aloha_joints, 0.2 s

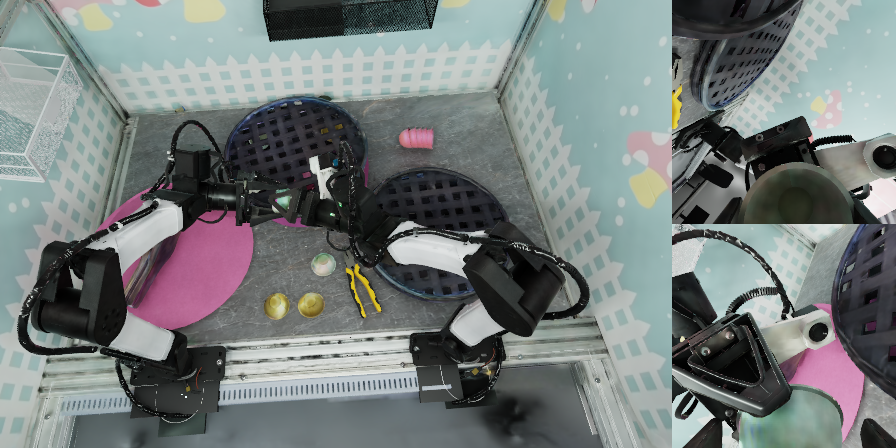R joints 46 86 42 30 -16 55, 286 45 195, 47 85 -24, 35 -43 -83, 80. L joints -16 89 52 -4 71 -86, 291 58 193, -1 -98 -21, 58 -18 79, 57. Camera -139 -50 899, 46 -1 -89, -6 -100 -2
[-0.287, 1.558, 0.907, -0.069, 1.235, -1.500, 0.62, 0.796, 1.499, 0.732, 0.528, -0.283, 0.961, 0.86]

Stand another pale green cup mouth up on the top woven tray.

[-0.265, 1.696, 1.165, -0.517, 1.068, -1.089, 0.51, 0.719, 1.371, 0.647, 0.465, -0.400, 0.941, 0.87]
